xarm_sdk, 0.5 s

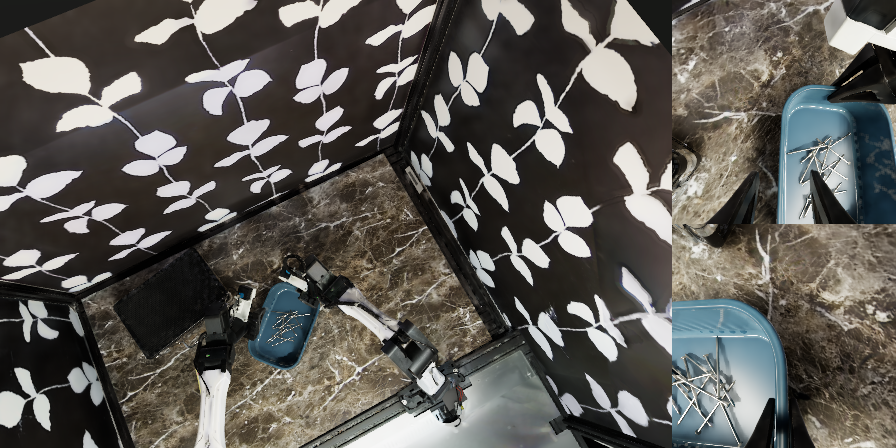R 442 -101 56, 31 46 -83, 62 -76 -18, 7. L 446 38 124, 29 -57 -77, -75 -63 18, 42. Camera 266 -115 1415, 22 -13 -97, -49 -87 1
right.set_servo_cartesian([442.5, -100.9, 56.0, -167.5, -31.4, 32.5])
right.set_gripper_position(63)
left.set_servo_cartesian([446.0, 37.7, 123.6, 166.5, -37.7, -41.5])
left.set_gripper_position(374)

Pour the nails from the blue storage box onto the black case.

right.set_servo_cartesian([440.3, -101.3, 56.0, -167.5, -30.8, 32.7])
right.set_gripper_position(0)
left.set_servo_cartesian([446.0, 37.6, 123.7, 166.5, -37.7, -41.5])
